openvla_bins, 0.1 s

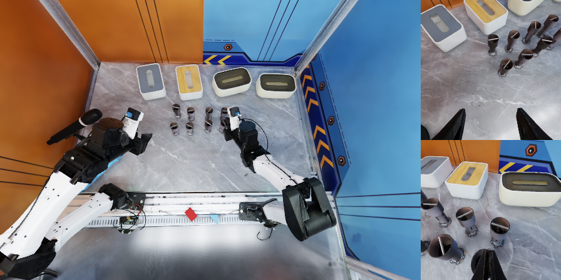R 78 -89 804, -36 -64 68, 92 -34 17, 4. L -253 -26 668, 26 -36 89, 91 41 -10, 60. Camera 849, 5 -33 -94

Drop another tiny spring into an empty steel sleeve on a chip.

128 129 131 128 128 128 0 128 128 128 128 128 128 165
